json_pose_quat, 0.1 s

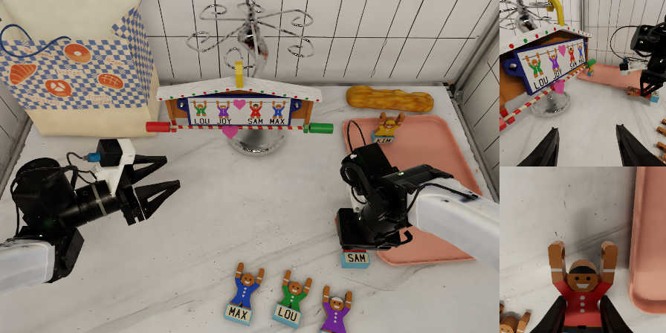R 277 -206 47, 12 4 -99, -2 -100 -4, 35. L 346 142 180, 48 -88 -8, -88 -48 3, 55. Camera 4 5 714, 56 -1 -83, -1 -100 1
{"right": {"position": [0.277, -0.206, 0.047], "rotation": [0.021, -0.998, 0.011, -0.059], "gripper": 0.035}, "left": {"position": [0.346, 0.142, 0.180], "rotation": [0.354, 0.635, -0.366, 0.580], "gripper": 0.055}}

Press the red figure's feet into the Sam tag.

{"right": {"position": [0.273, -0.207, 0.023], "rotation": [0.004, -0.999, 0.006, -0.049], "gripper": 0.000}, "left": {"position": [0.362, 0.152, 0.180], "rotation": [0.255, 0.583, -0.438, 0.636], "gripper": 0.054}}
